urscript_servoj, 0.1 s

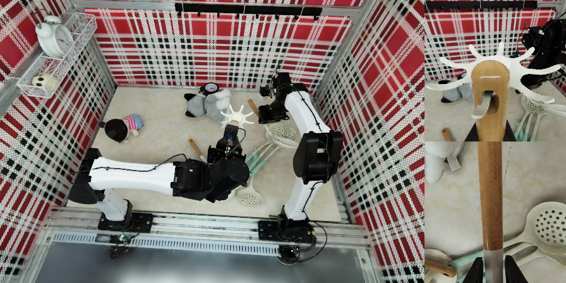R joints 8 106 97 -64 -11 -10, 409 -221 164, 26 22 -94, 32 -94 -13, 20. L joints -88 91 83 -17 -74 -24, 181 -75 353, 97 -21 -12, -21 -98 -3, 20. Camera -196 -35 885, 56 3 -83, 6 -100 1
servoj([0.1317, 1.8468, 1.6919, -1.1165, -0.1918, -0.1680]) # right
rq_move(201) # right
servoj([-1.5293, 1.5954, 1.4426, -0.3005, -1.2901, -0.4107]) # left
rq_move(201) # left

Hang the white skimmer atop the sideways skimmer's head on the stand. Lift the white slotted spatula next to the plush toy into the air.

rq_move(255) # right
servoj([-1.5433, 1.5972, 1.4102, -0.2140, -1.3315, -0.3677]) # left
rq_move(171) # left
